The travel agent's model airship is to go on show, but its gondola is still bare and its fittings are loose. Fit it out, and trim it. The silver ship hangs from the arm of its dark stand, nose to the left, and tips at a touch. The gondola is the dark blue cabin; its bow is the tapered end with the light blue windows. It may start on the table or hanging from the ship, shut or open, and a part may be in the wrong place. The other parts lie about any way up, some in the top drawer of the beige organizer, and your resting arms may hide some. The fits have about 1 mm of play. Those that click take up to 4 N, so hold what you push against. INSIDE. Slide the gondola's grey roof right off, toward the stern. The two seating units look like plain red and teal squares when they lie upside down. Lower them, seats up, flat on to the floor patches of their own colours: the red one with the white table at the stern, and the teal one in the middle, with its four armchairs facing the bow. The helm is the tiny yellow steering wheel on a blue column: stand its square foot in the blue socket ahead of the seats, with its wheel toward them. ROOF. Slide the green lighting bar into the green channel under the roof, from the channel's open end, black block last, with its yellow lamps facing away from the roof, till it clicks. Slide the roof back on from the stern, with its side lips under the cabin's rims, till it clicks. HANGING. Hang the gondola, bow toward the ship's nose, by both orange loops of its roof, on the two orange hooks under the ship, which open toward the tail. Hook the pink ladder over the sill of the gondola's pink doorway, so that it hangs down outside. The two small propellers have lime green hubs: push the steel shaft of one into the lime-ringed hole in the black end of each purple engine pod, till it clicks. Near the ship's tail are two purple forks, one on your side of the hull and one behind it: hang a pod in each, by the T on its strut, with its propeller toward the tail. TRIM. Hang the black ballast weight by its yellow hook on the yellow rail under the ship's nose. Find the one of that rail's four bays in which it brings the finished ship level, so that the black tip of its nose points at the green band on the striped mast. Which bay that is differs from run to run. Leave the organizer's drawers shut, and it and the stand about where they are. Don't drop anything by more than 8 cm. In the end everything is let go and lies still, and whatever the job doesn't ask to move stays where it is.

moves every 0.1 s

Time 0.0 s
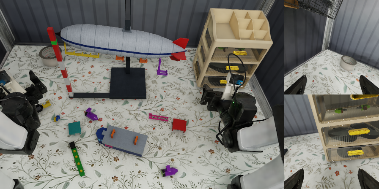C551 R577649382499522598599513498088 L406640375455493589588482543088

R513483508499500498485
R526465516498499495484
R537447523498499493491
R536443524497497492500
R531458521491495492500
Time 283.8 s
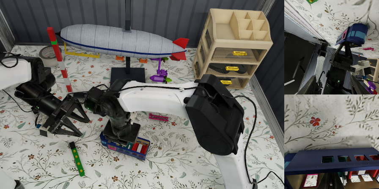C551 R494674334505600496595494468003 L467646332578555470516529594056

hold
hold
hold
hold
hold
hold
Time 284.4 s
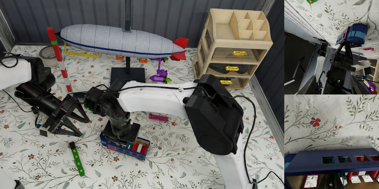C551 R494674334505600497595494468003 L467646332578555470516529594056

hold
R499500501
R498500502501500499498
R497501502
R498502501
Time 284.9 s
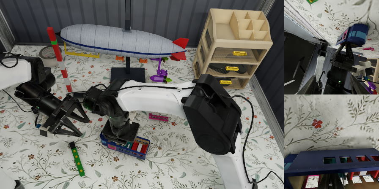C551 R494674335506600497595493468003 L467646332578555470516529594056

R500503500501500501498
R500503499
R500504499501500503498
R500504499501500503498
R500504499502500504498
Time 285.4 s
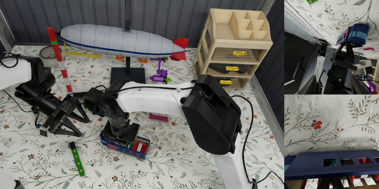C551 R494675335506600498595494468003 L467646332578555470516529594056

R500502499501500504498
R500502499501500503498
R499502499
R499502498
R499502499
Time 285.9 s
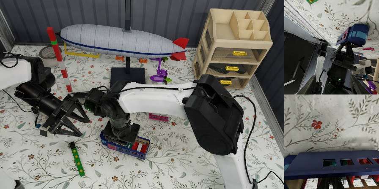C551 R494675335504600499595496468003 L467646332578555470516529594056

hold
hold
hold
hold
R499501499500500501514 L496503502506505504479
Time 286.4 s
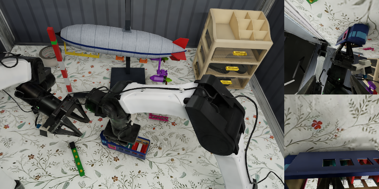C551 R494675335503600499595497468004 L467646332578555470516529594051

R499501499500500501508 L491507504512509508479
R499501499500500501505 L487510507518513512489
L485511510522516514500
L484511511524517514500
L482510511525517515500
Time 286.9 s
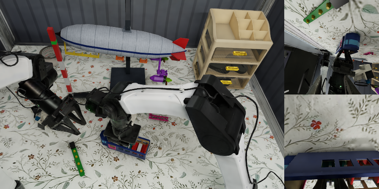C551 R494676334503600499595497468011 L463650334566568470526517595035

R500496499 L481509512526517515500
R500492499 L481508513527518515500
R500488499 L481507515527518515500
R499484499 L481507516527518515500
R499478499 L480507517528518515500
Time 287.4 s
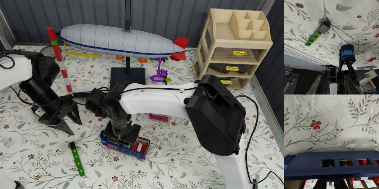C551 R494675334504600499595496468011 L459654336549584478543499590035

R499471499 L480508517528518516500
R499462499 L479509516527518516500
R500456499 L479510516526517516500
R501463498 L479510518526517516500
R503473497 L480509519527517516500
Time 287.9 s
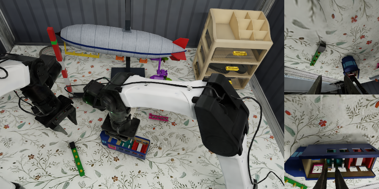C551 R493667335502600500595498468011 L453658338532594492561486578036

R504483496 L480507521528518516500
R503486496 L480506523528518516500
R502487497 L480505524528517516500
R501487498 L480504525528517516500
R500487499 L481503526529517517500
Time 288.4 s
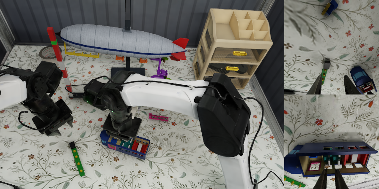C551 R495665334504600499595496468011 L448662339517598510577480560036

R498489499 L481501528530517516500
R499494499 L482500529530517516500
L482499530530517516500
R500502498 L483497531530517517500
R499502499 L483496531531517517500
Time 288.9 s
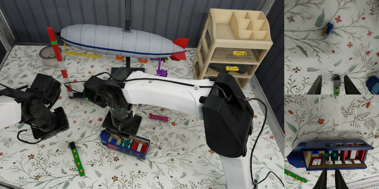C551 R494663334502600499595498468011 L442667341506595532590481538036

R499502499 L484494532531516516500
R500502499 L484492533532516516500
R500502500 L489487532526512512500
R500502500 L489485532525511512500
R500502500 L490484532525510511500
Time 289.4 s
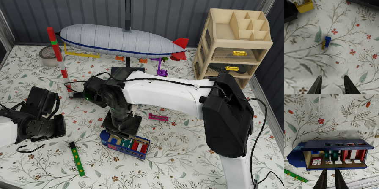C551 R494663334502600499595498468011 L439671344503587550598487517036

L488487527524509511500
L490485524520506509500
L491482526521506508500
L491481527522506508500
L489484525522507509500
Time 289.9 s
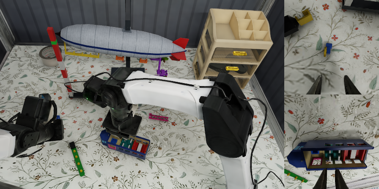C551 R494663334502600499595498468011 L437673346502580559599492507036

L490483524521506509500
L493480524519504507500
L495477523517502505500
L496477521515500503500
L495479519513499503500
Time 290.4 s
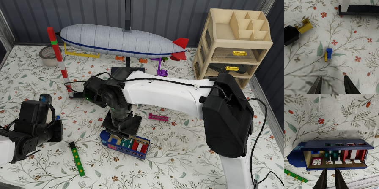C551 R494663334502600499595498468011 L436673348503575566600497499036

L494481516511499503500
L494482515510498503500
L495484513509498502500
L497488510507499501500
L499493507504499500500
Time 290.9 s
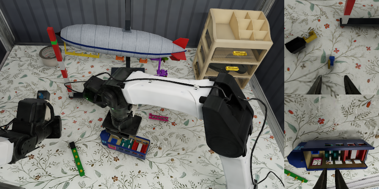C551 R494663334502600499595498468011 L434669351500569572600499500036

L500497504
L501499501
hold
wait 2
L500506503499501500500
L500512507
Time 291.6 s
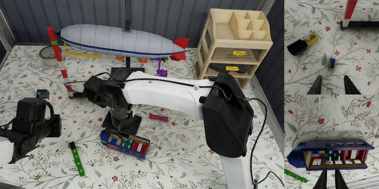C551 R494663334502600499595498468011 L434670352499568573600500501036

L500510507
L500509508
L501506509502503499500
L501509509502503499500
L502507505501503499500
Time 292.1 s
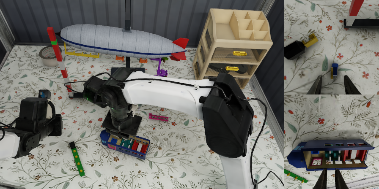C551 R494663334502600499595498468011 L433674355499569572600500501036

L503506504501503499500
L502506504501503499500
L501510504
L501511504
L502509503
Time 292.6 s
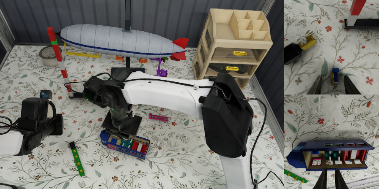C551 R494663334502600499595498468011 L433676357499569573600500500036

L502505501
L502503500
L502503499
L502504497
L502505497
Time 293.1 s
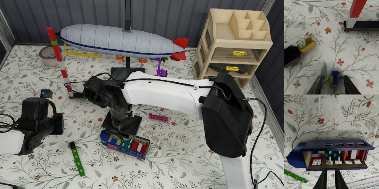C551 R494663334502600499595498468011 L433676358500567574600500500036

L501504497
L501503498
hold
hold
hold
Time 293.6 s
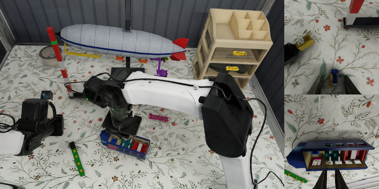C551 R494663334502600499595498468011 L433677358501568573600500499036

L500500500500500500470
L500500500500500500470
L500500500500500500486
hold
hold
L499500500500500500495
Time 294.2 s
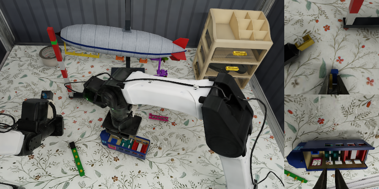C551 R494663334502600499595498468011 L433677358501568573600500499011

hold
hold
hold
hold
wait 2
R501499500505494502521 L500493500
